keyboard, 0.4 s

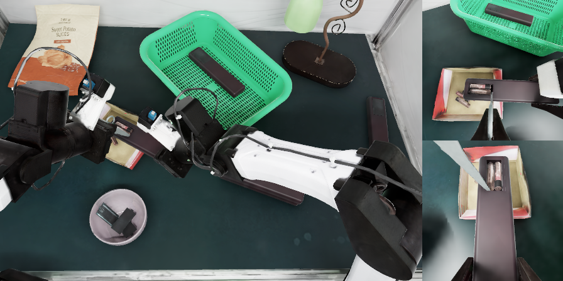R -72 650 314, -56 76 32, 49 -1 87, 47. L -177 569 323, 35 70 62, 88 -4 -47, 4. Camera 728, 4 88 47, 100 -5 0

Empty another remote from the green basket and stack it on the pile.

R> r1 x47 L> d3 s5 i3 j5 x4
